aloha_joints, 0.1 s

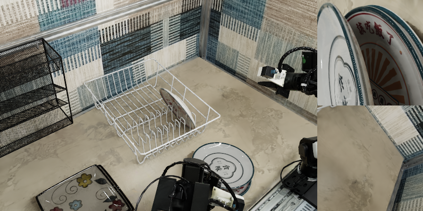R joints -26 37 35 -25 -29 -62, 267 -344 230, 91 9 -41, 37 -64 68, 22. L joints -53 82 21 25 25 98, 144 -5 65, 9 -84 -54, -25 50 -83, 5. Camera -191 520 910, 57 -49 -66, -65 -76 1
[-0.926, 1.427, 0.358, 0.434, 0.442, 1.705, 0.06, -0.458, 0.652, 0.612, -0.430, -0.513, -1.080, 0.24]

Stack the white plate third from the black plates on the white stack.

[-0.929, 1.434, 0.354, 0.434, 0.418, 1.708, 0.00, -0.458, 0.652, 0.612, -0.430, -0.513, -1.080, 0.24]
